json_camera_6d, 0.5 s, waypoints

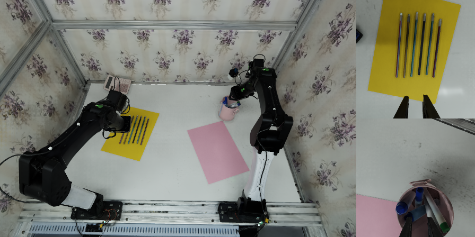R 273 -108 942, -30 22 93, 89 -28 35, 18. L -242 41 846, 3 24 97, 100 3 -3, 15. Camera 868, 1 -57 -82
{"right": {"position": [0.273, -0.108, 0.942], "rotation": [-0.340, -0.933, 0.114, 0.892, -0.282, 0.352], "gripper": 0.018}, "left": {"position": [-0.242, 0.041, 0.846], "rotation": [0.033, -0.970, 0.240, 0.999, 0.026, -0.034], "gripper": 0.015}}

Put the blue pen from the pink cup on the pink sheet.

{"right": {"position": [0.274, -0.110, 0.942], "rotation": [-0.333, -0.937, 0.106, 0.892, -0.277, 0.358], "gripper": 0.017}, "left": {"position": [-0.265, 0.051, 0.829], "rotation": [0.017, -0.973, 0.231, 1.000, 0.016, -0.006], "gripper": 0.016}}
